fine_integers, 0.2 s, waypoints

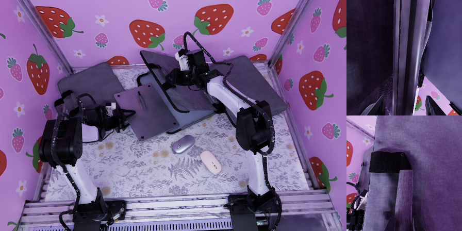R 514 6 186, 46 69 -55, 33 -71 -62, 20. L 406 193 48, 50 -79 -35, 22 -28 93, 47. Camera -89 5 910, 49 -1 -87, -4 -100 -2
51390,631,18593,-22494,-1642,-7434,1974,40610,19337,4815,18630,5755,3535,4681

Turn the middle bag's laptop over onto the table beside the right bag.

51368,632,18580,-22498,-1660,-7426,0,41667,19354,5774,18439,5708,3791,4810
